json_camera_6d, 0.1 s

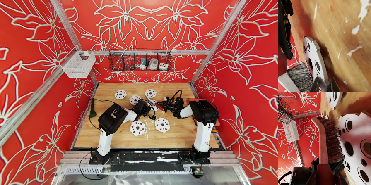R 170 112 836, -93 -15 33, 9 78 62, 30. L 100 153 865, 61 -5 79, -42 83 37, 14. Camera 791, -1 -64 -76
{"right": {"position": [0.170, 0.112, 0.836], "rotation": [0.349, -0.606, 0.715, 0.090, 0.781, 0.618], "gripper": 0.030}, "left": {"position": [0.100, 0.153, 0.865], "rotation": [0.677, 0.559, -0.479, -0.419, 0.828, 0.373], "gripper": 0.014}}

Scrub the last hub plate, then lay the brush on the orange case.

{"right": {"position": [0.173, 0.119, 0.846], "rotation": [0.363, -0.586, 0.725, 0.092, 0.797, 0.598], "gripper": 0.000}, "left": {"position": [0.100, 0.153, 0.865], "rotation": [0.678, 0.557, -0.480, -0.418, 0.829, 0.371], "gripper": 0.010}}
